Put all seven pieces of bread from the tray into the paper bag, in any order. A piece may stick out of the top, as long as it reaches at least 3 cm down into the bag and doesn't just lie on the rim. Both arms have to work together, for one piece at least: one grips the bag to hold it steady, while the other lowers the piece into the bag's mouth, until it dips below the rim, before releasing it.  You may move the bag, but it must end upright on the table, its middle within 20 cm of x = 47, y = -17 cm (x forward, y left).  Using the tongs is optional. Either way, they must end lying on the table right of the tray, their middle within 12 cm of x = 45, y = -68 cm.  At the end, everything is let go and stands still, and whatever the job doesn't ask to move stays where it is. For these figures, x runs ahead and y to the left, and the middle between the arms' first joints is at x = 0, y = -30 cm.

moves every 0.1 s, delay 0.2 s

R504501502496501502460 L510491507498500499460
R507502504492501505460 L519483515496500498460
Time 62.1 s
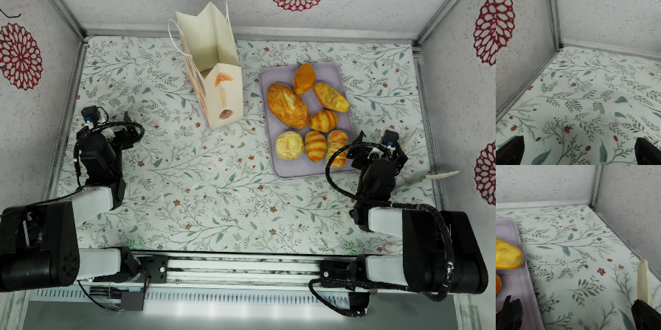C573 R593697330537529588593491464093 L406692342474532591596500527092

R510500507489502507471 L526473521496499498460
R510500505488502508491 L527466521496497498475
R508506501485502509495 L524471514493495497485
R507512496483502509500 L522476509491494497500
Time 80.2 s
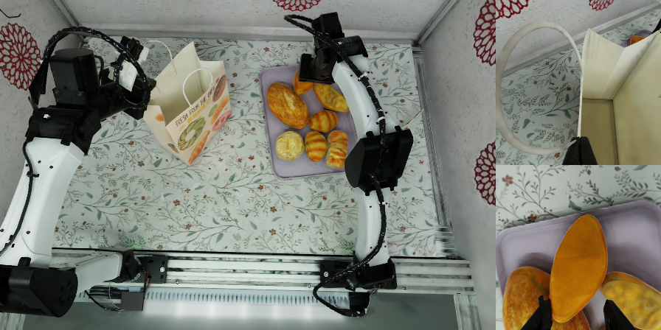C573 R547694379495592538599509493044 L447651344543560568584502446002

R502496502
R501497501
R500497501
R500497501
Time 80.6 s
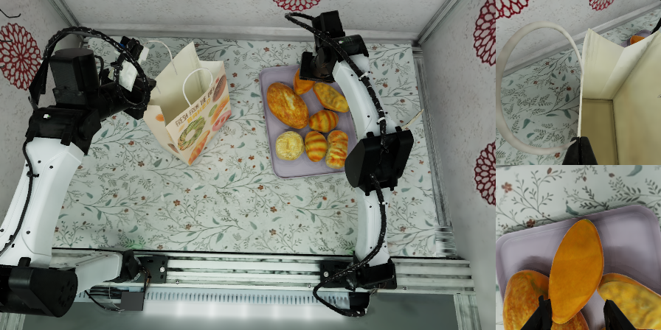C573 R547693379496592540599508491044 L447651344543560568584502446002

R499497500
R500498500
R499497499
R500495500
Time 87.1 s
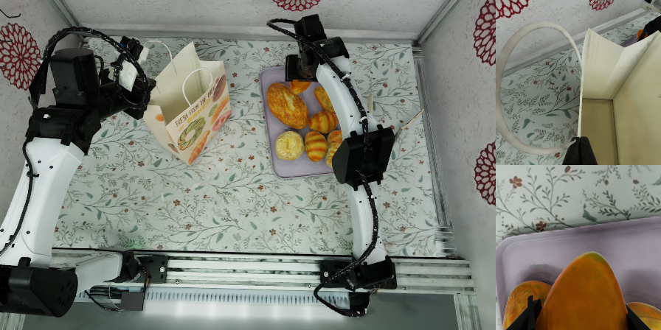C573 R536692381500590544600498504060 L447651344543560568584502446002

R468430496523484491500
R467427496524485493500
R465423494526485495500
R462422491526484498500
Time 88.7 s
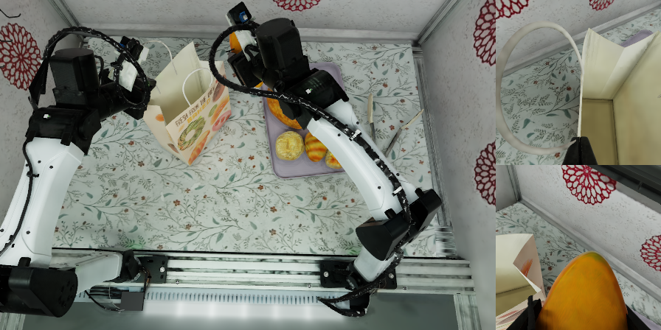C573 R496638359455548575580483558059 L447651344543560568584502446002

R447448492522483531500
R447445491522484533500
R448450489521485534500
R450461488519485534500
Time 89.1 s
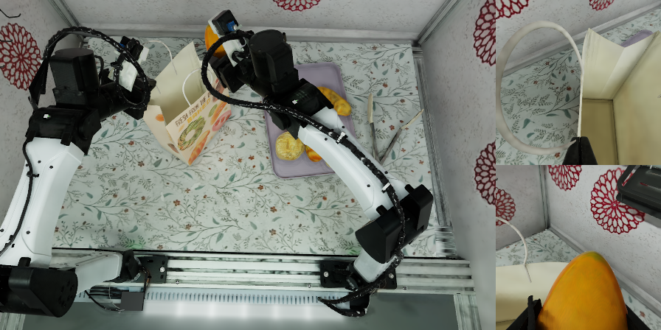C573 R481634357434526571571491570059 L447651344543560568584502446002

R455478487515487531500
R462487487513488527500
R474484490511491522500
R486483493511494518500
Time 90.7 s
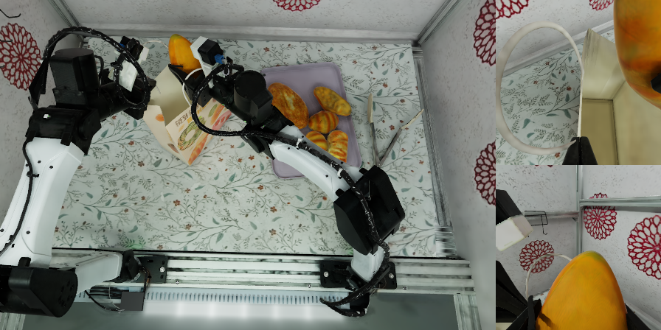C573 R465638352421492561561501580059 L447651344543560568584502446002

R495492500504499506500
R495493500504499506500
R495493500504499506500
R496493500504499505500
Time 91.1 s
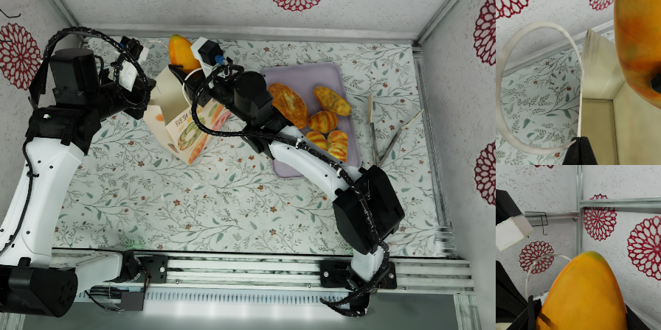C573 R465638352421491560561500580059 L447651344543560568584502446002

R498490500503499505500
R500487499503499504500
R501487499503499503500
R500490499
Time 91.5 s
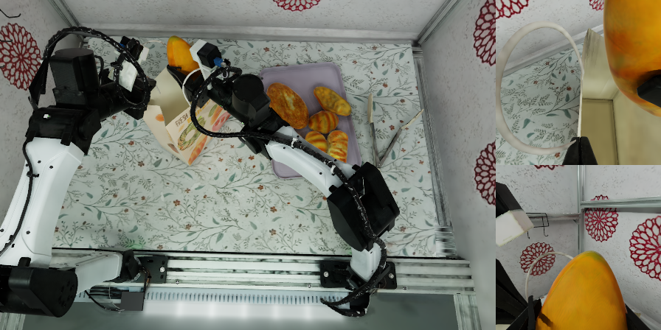C573 R464639352421488560560501580059 L447651344543560568584502446002

R500493500
R500495500
R501498500
hold
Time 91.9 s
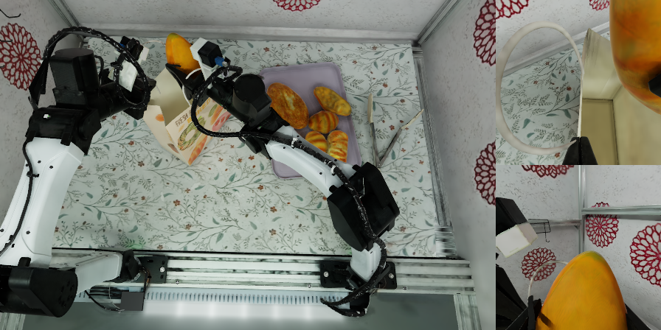C573 R464636352420485559559501580059 L447651344543560568584502446002

hold
hold
R500501500500501500534
R500500500500501500534
R501500501500501500519
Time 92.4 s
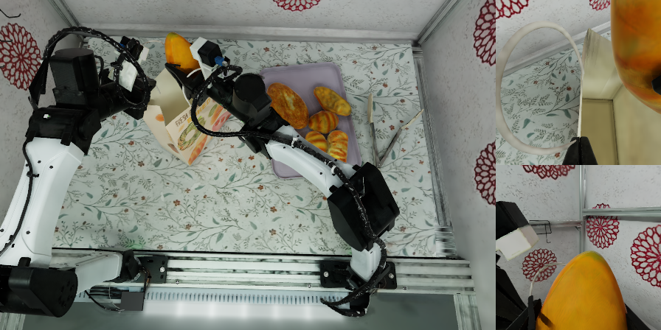C573 R463636351420485558559500581073 L447651344543560568584502446002

hold
hold
hold
hold
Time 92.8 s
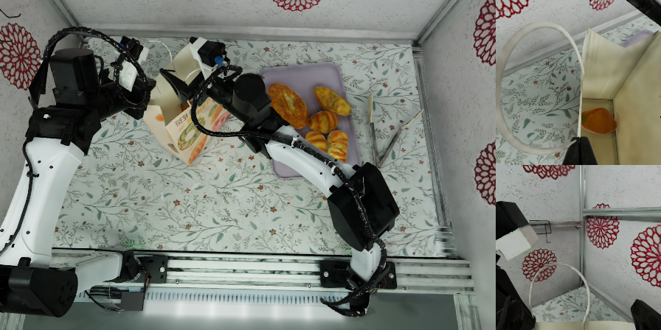C573 R463636351420485558559500581092 L447651344543560568584502446002

hold
R514498495498501498500
R528496490497501496500
R535494485496501495500
R541493495492502491500
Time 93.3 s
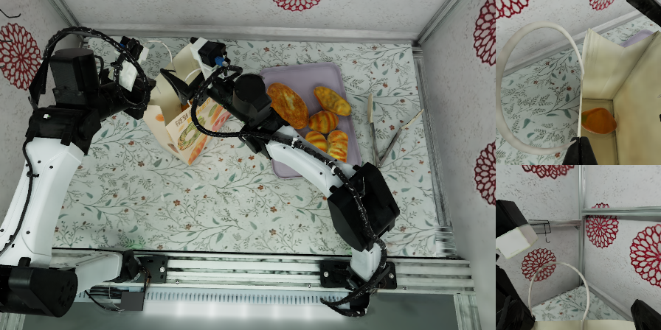C573 R465638350421487559560501580092 L447651344543560568584502446002

R540499505488503487500
R540515510483503482500
R540528511479503479500
R526524504483501484500
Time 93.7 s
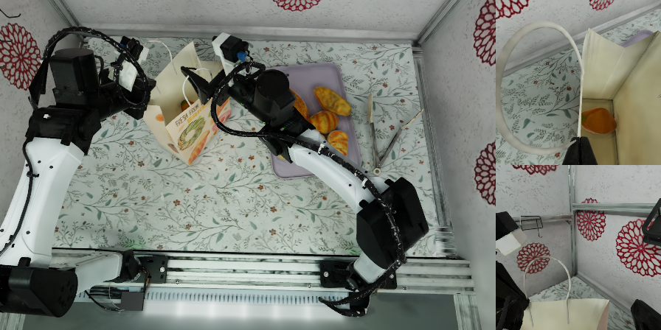C573 R479634352424498565565503576092 L447651344543560568584502446002

R527521500483501484500
R531519498483501484500
R527512496486500487500
R532513498485501487500
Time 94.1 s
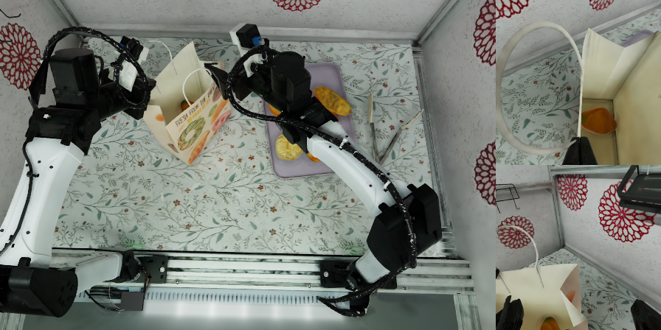C573 R488641356428518567569506572092 L447651344543560568584502446002

R534518498483502485500
R526516496486501487500
R526524498484501486500
R527535500481502484500
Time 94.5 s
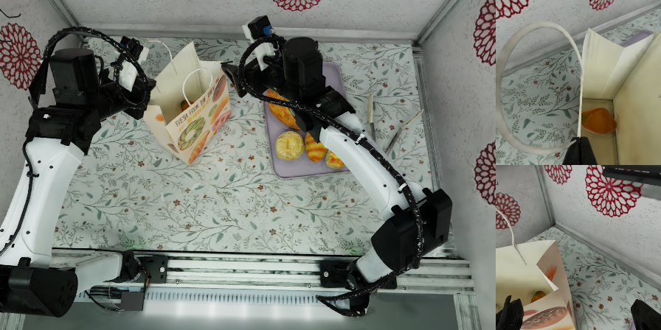C573 R497644358435535567573507568092 L447651344542560568584502446002

R521532500484501487500
R522542503481502486500
R523552503478502484500
R519545503481502486500
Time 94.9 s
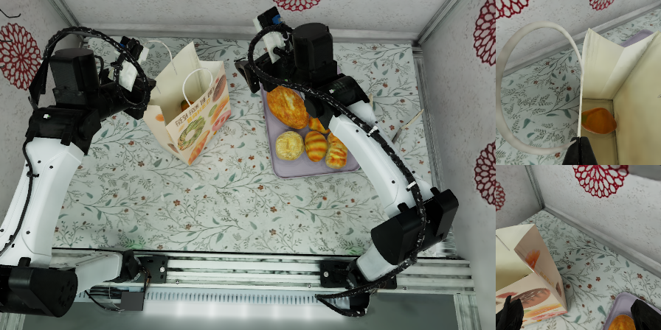C573 R505648360442550564576507564092 L447651344542560568584502446002

R522548503481503485500
R523550501480503484500
R519544501482502486500
R522549501481503485500
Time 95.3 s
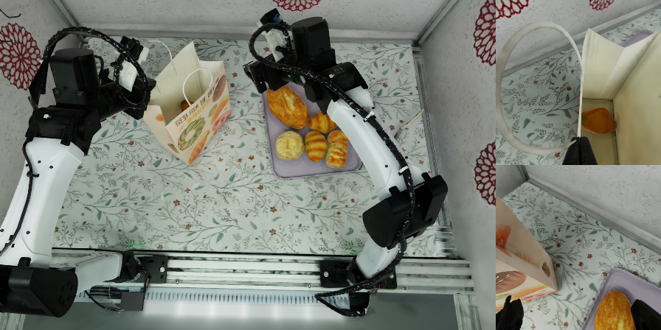C573 R510657363451566558580507560092 L447651344542560568584502446002

R525552499480503484500
R523548498481503486500
R526550496480503485500
R527550494480503485500
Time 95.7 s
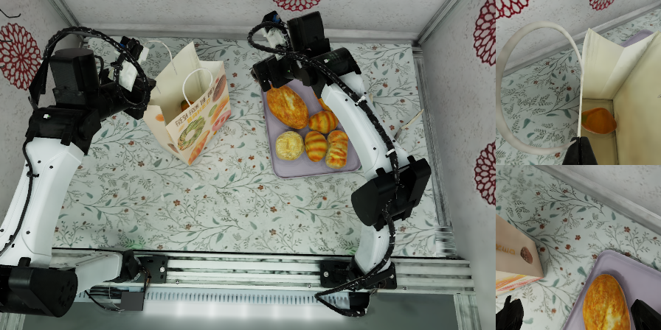C573 R516668368462578550583505555092 L447651344542560568584502446002

R526547493481503486500
R520538490484502489500
R519534487485501490500
R517530487486501491500
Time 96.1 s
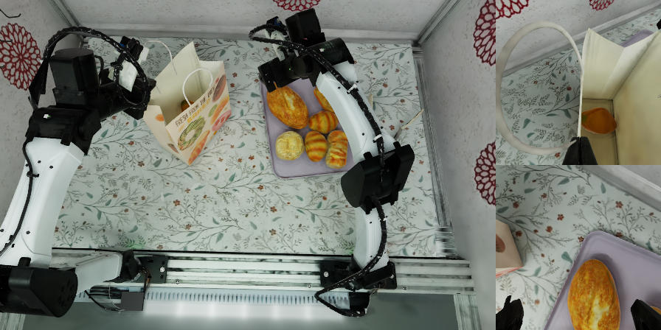C573 R521677370472586543586503551092 L447651344542560568584502446002

R516528489487501492500
R516529489487501492500
R515528488487500493500
R513526487488500494500
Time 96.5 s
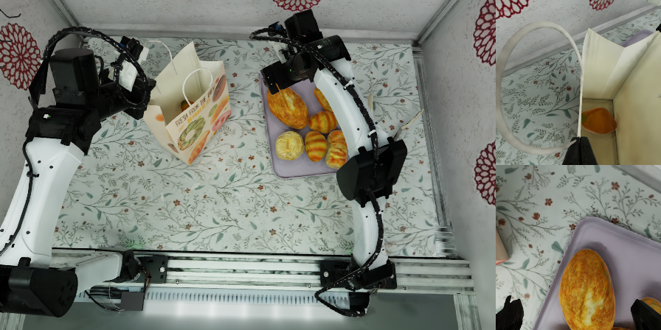C573 R524683370479590538587500549092 L447651344542560568584502446002

R512523487488500494500
R512523487488500495500
R512523488489500495500
R512523487489500495500
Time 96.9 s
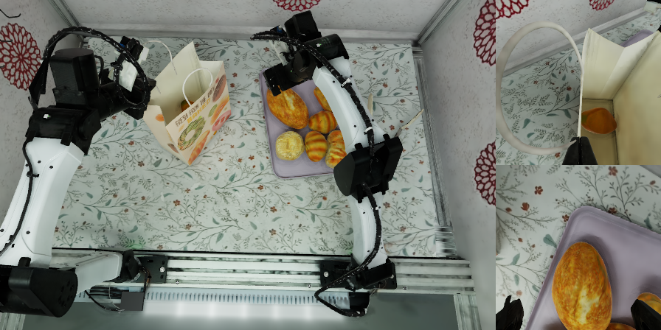C573 R526686370482592535588499548092 L447651344542560568584502446002

R510520487490499495500
R507518487490499496500
R506516487491499497500
R506515486491499497500
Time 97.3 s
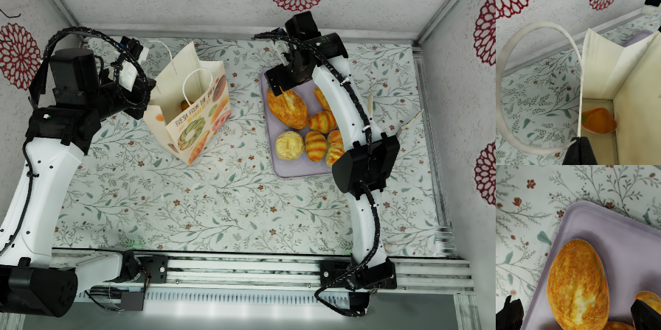C573 R528688370484593533588499547092 L447651344543560568584502446002

R506515486491499497500
R505514488492499498500
R504511491494499499500
R502505495497500500500
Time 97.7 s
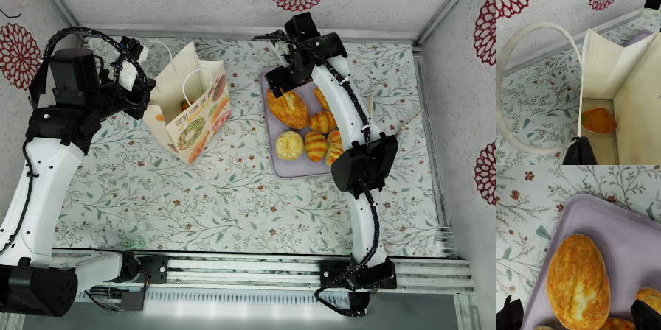C573 R528689369486595529588499548092 L447651344543560568584502446002

R500501497
R499500498
R499500498
R499498499
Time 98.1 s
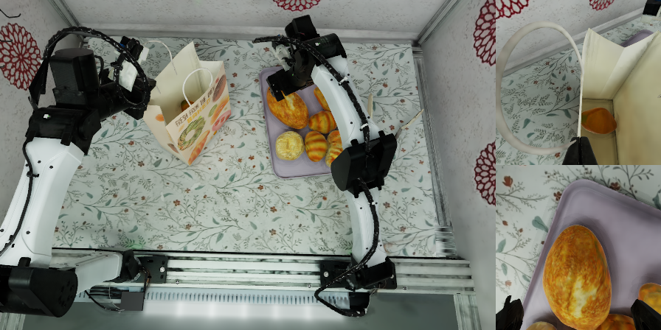C573 R530692367487596525588499548092 L447651344543560568584502446002

R498497500
R498494501
R498493502
R498493502
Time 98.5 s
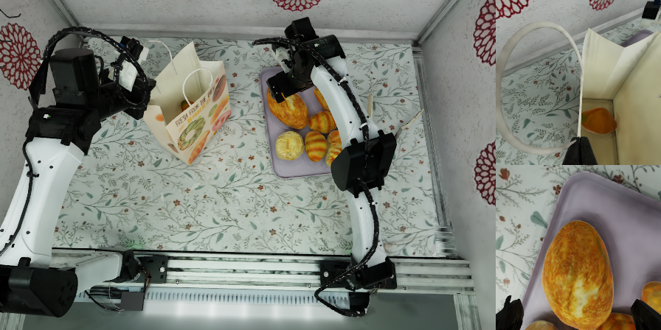C573 R530693366487596524588500548092 L447651344543560568584502446002

R498493502
R496507506502498501500
R494522510502497501500
R492533512501496500500
R494531510500497500500
R494533511
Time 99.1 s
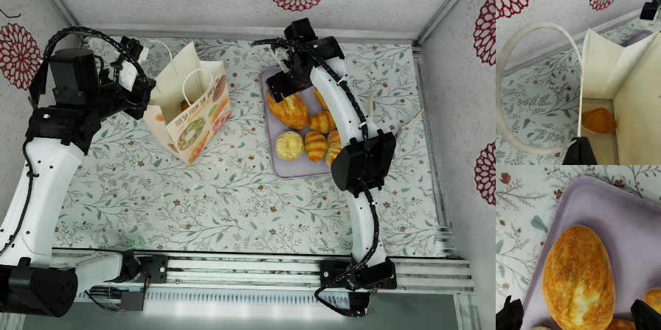C573 R529695368486596525588500548092 L447651344543560568584502446002

R496537508
R496540506
R497539505497499498500
R497535505
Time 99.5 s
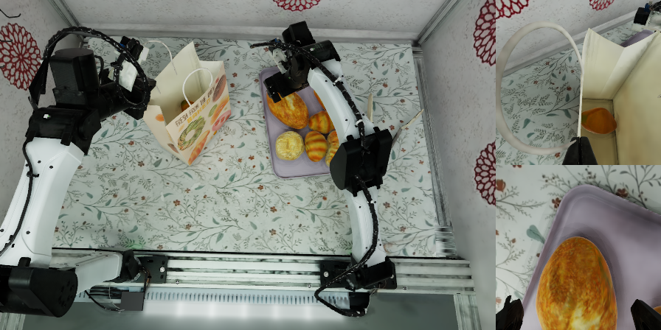C573 R528700371485595527587500549092 L447651344543560568584502446002

R497531503
R497529502
R497528501
R497529501498499498500
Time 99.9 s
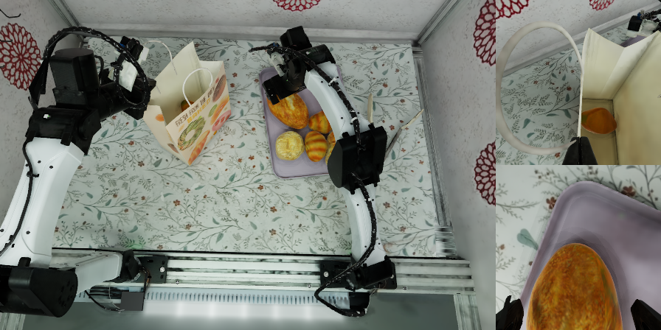C573 R527705372485595527587500549092 L447651344543560568584502446002

R498531500497499498500
R498529499497499498500
R499525498497499498500
R499523497497499498500
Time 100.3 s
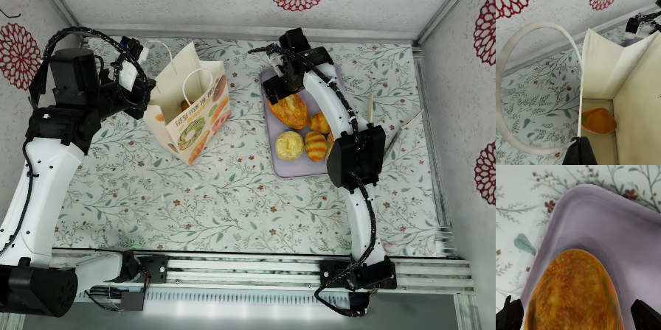C573 R527707374484595528587500549092 L447651344543560568584502446002

R499521498497499498500
R499520498497499498500
R499519498497499498500
R499517498497499498500
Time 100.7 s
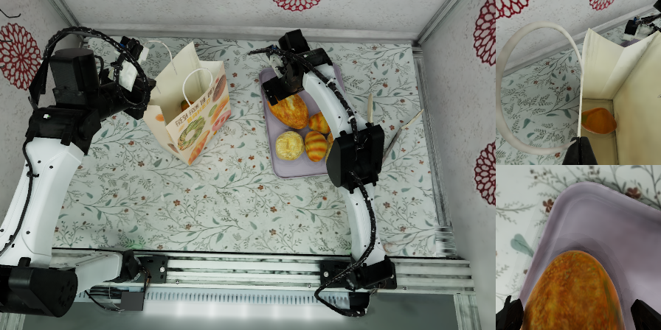C573 R527708374485595527587500549092 L447651344543560568584502446002

R500510499
hold
R501496502
R501495502
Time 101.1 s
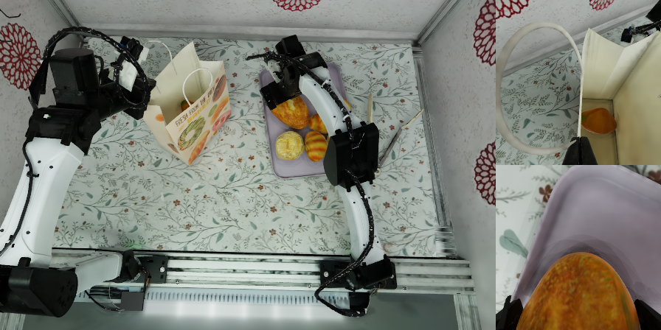C573 R526714372486596524586501550092 L447651344543560568584502446002

R501496501
R501498499
R501499498
R501499499
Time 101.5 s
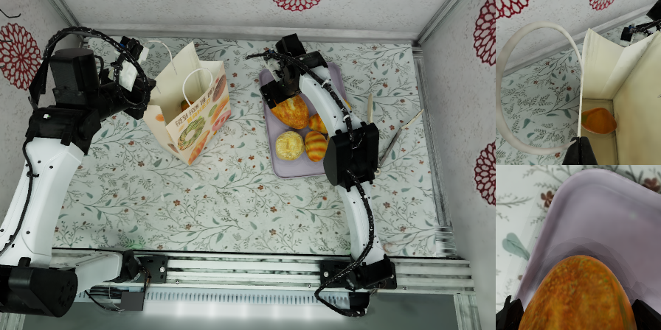C573 R526713373485596525586500551092 L447651344543560568584502446002

hold
hold
hold
hold
hold
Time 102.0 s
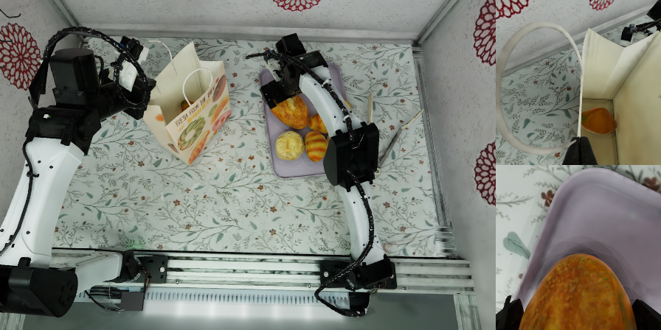C573 R526713373485596525586500551092 L447651344543560568584502446002

hold
R500500500500500500495
R501500500500500500495
R500500500500500500490
R500500500500500500490
R500500500500500500490
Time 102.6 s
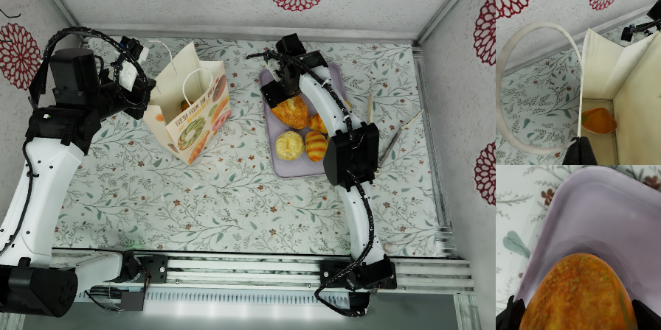C573 R526713373485596524586500551085 L447651344543560568584502446002

R500500500500500500490
R500500500500500500490
R500500500500500500495
R500500500500500500495
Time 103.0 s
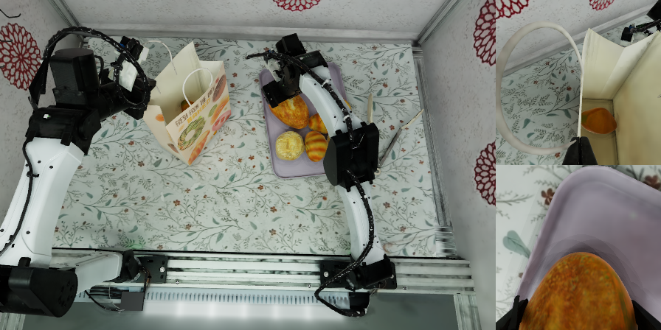C573 R526713373485596524586500551079 L447651344543560568584502446002

R500500500500500500495
R500500500500500500505
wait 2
R500478498501499500500
R500455495502498500500
R493445497508493498500
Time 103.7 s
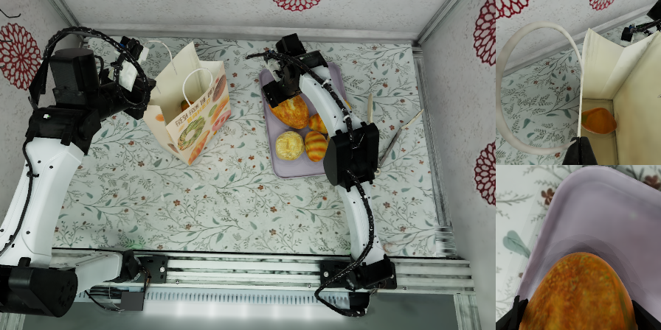C573 R526713373485596524586500551079 L447651344543560568584502446002

R486444499513487497500
R481448496515483495500
R477445497518480496500
R480441498520479497500
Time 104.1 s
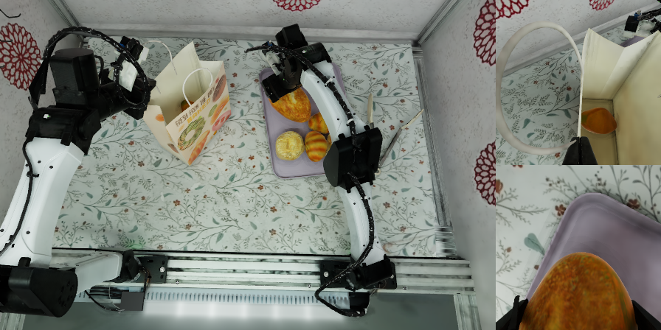C573 R523701373485594529581495558079 L447651344543560568584502446002

R484438500522479498500
R489433500523479500500
R491430499523478502500
R492429496523477505500
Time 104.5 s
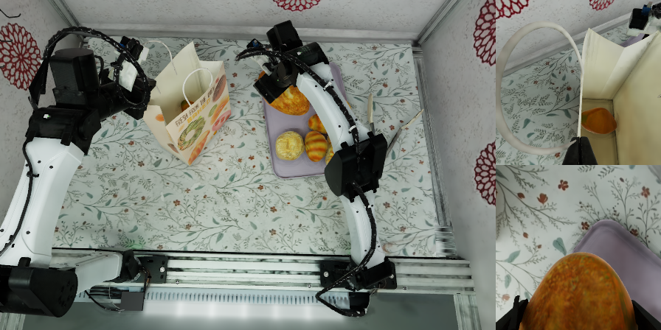C573 R518691370482591537569485571079 L447651344543560568584502446002

R492428494523477508500
R491431494522478511500
R490431496522479515500
R488434502522481519500
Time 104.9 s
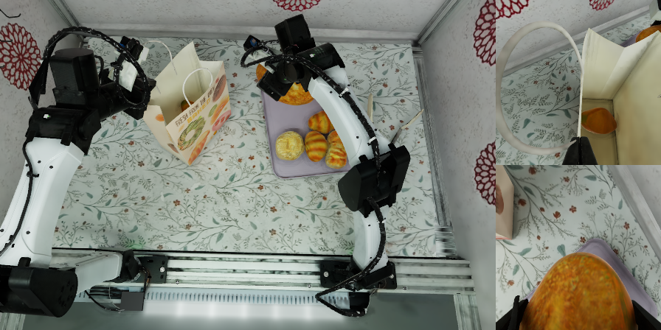C573 R517676367472584546553474580079 L447651344543560568584502446002

R484437504520483522500
R478437506519484524500
R473435507518485526500
R470430503516485528500
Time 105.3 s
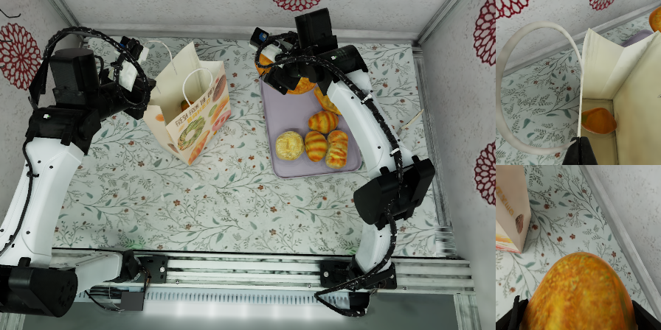C573 R514661367451570551544470584079 L447651344543560568584502446002

R468425500515486529500
R465415492513487529500
R473426492512491523500
R471423486510491522500
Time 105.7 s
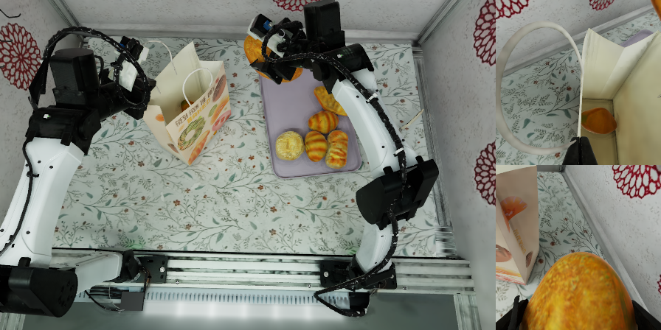C573 R507650369431553550541472587079 L447651344543560568584502446002

R469425477507493520500
R473434478506494516500
R470430472506495516500
R468430468505497517500
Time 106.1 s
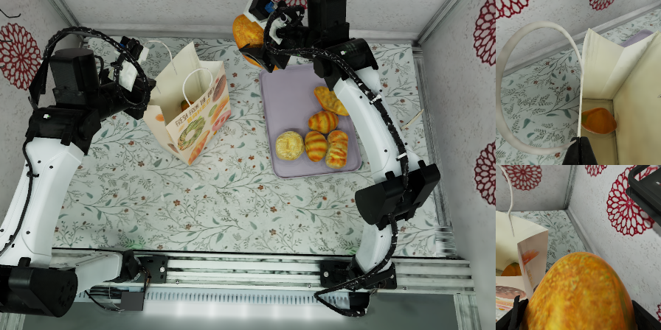C573 R499635366422540548541474588079 L447651344543560568584502446002

R463423464505499520500
R473433470506499517500
R475434476508501519500
R476437482509504521500
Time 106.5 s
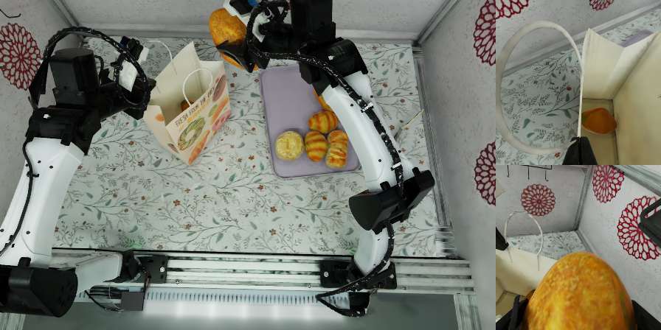C573 R488627359417534544540480590079 L447651344543560568584502446002

R475441485508505522500
R469449484507504526500
R465453483508503530500
R469459483507503533500
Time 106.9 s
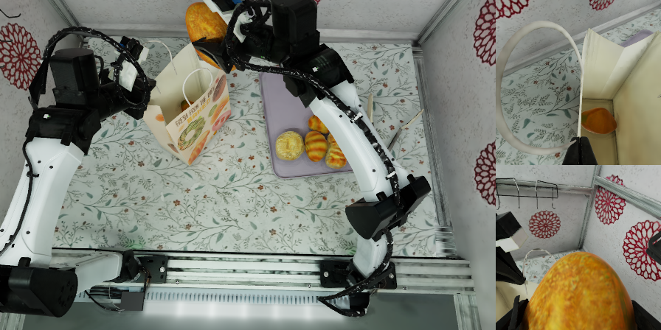C573 R476619354413521545543486589079 L447651344543560568584502446002

R473457482508503536500
R483458478509502537500
R491458476510502537500
R502463481511502531500
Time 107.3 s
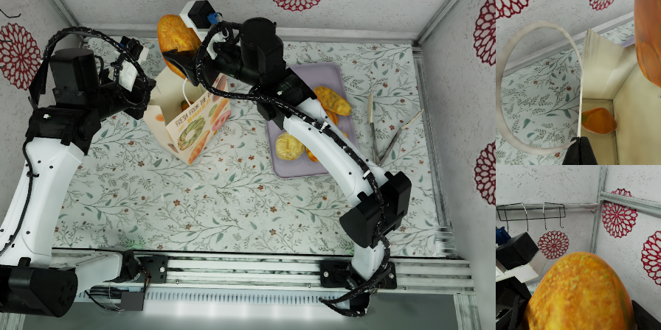C573 R463625351411504546546498589079 L447651344543560568584502446002

R509464486511502525500
R513470489512502520500
R513479490511502516500
R512487492509502513500
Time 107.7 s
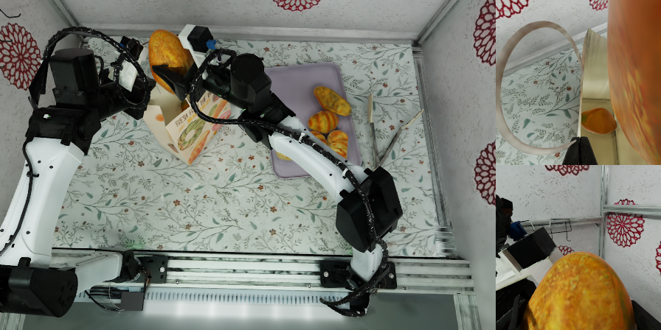C573 R460629348412491546546503589079 L447651344543560568584502446002

R510481493508502511500
R509480494508502511500
R508483495507502510500
R508490496506502509500
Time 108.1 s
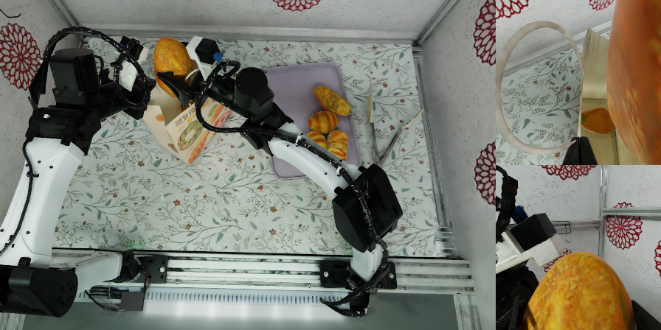C573 R461633347413486546547502588079 L447651344543560568584502446002

R507492497505501508500
R507492498505501507500
R506494498504501507500
R505497497504501506500
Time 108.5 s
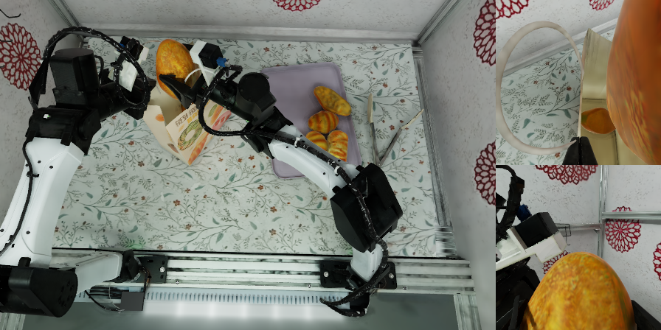C573 R462634346413483546547501588079 L447651344543560568584502446002

R504499498503501506500
R504497498503501506500
R504494499503501506500
R504490498504501506500
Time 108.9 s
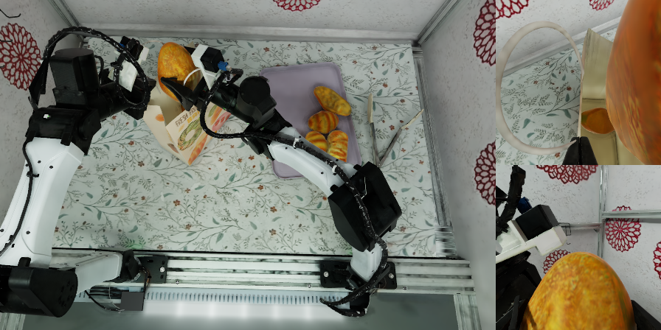C573 R462637346413483546547501588079 L447651344543560568584502446002

R505489498504501506500
R505489498503501506500
R505489498503501506500
R504490498503501505500
